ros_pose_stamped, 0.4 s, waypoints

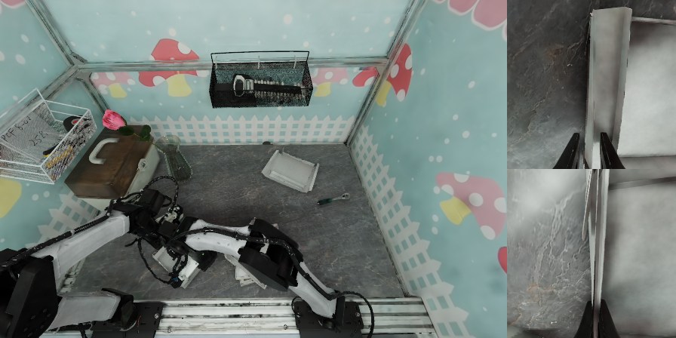R 158 91 21, -1 -2 -100, 61 79 -2, 4. L 222 240 42, 7 -6 -100, -58 -82 1, 17. Camera -53 -79 796, 62 0 -78, 0 -100 0
right_pose: {position: {x: 0.1584, y: 0.0906, z: 0.0206}, orientation: {x: 0.321, y: 0.947, z: -0.010, w: 0.000}}
right_gripper: {position: 0.0037}
left_pose: {position: {x: 0.2219, y: 0.2401, z: 0.0417}, orientation: {x: 0.953, y: -0.301, z: 0.041, w: 0.017}}
left_gripper: {position: 0.0167}

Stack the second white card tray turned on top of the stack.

right_pose: {position: {x: 0.1596, y: 0.0928, z: 0.0278}, orientation: {x: 0.321, y: 0.947, z: -0.003, w: 0.001}}
right_gripper: {position: 0.0000}
left_pose: {position: {x: 0.2226, y: 0.2406, z: 0.0418}, orientation: {x: 0.953, y: -0.301, z: 0.041, w: 0.017}}
